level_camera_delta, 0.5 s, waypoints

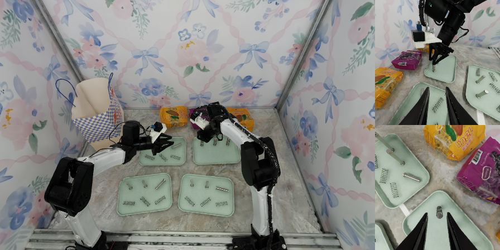R 45 782 587, -42 84 34, 64 1 77, 35. L -103 715 511, 90 31 32, 34 -1 -94, 30. Camera 878, -3 76 64, 100 3 0

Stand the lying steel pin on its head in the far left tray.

R471465452516491526501 L505522517484494532501
